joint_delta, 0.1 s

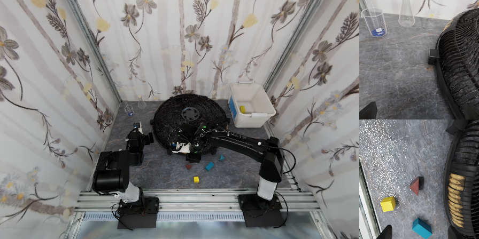R joints 58 107 96 -69 -3 -24, 199 33 150, 3 17 -98, 99 -15 1, 58. L joints 4 90 24 41 0 -5, 393 320 91, 91 2 -42, 6 -100 7, 94. Camera -127 88 870, 62 0 -78, -3 -100 -2

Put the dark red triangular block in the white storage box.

R500496494486496496501
